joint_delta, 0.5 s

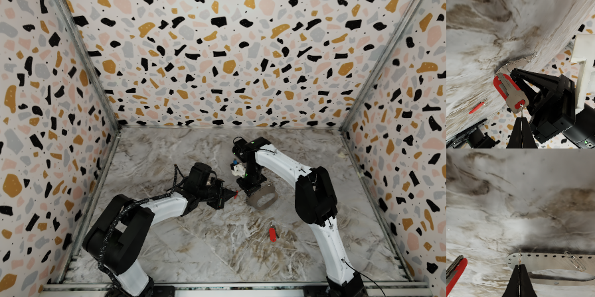R joints 33 136 118 -79 -6 -2, 350 -52 39, -16 2 -99, 57 -82 -11, 2. L joints -31 96 47 10 32 -105, 320 16 98, 30 -79 -53, 73 -17 67, 2. Camera -115 75 875, 64 -2 -77, -1 -100 2

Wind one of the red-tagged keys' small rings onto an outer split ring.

R500498486513500502498 L503499464524504510498
